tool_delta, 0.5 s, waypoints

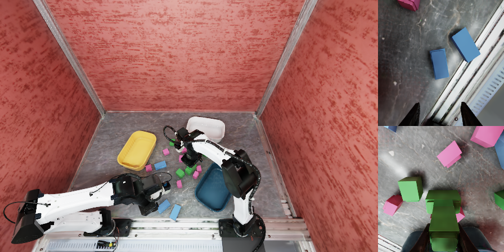R 17 814 402, -2 100 3, 65 -1 76, 31. L -157 795 195, 23 97 4, 51 -9 -85, 51. Camera 906, 0 78 63, 100 0 0

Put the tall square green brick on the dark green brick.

R503501491501496499525 L500500500500500500501
